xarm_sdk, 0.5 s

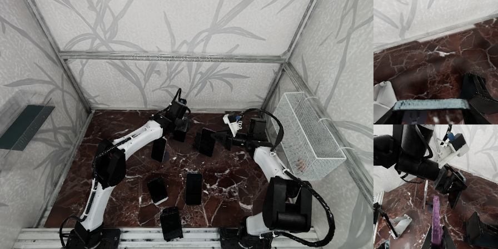R 364 -185 244, 40 89 -22, 84 -45 -30, 11. L 504 -41 169, 69 -25 -68, -33 -94 0, 71. Camera -116 -47 886, 64 -2 -77, 0 -100 2
right.set_servo_cartesian([363.6, -185.3, 244.2, -125.8, -68.0, 9.7])
right.set_gripper_position(102)
left.set_servo_cartesian([504.0, -40.6, 169.4, 179.6, -47.2, -19.0])
left.set_gripper_position(639)

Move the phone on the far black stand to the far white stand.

right.set_servo_cartesian([418.0, -183.9, 225.6, -119.6, -70.3, -4.9])
right.set_gripper_position(0)
left.set_servo_cartesian([527.1, 49.3, 205.7, 175.7, -52.1, 1.8])
left.set_gripper_position(522)
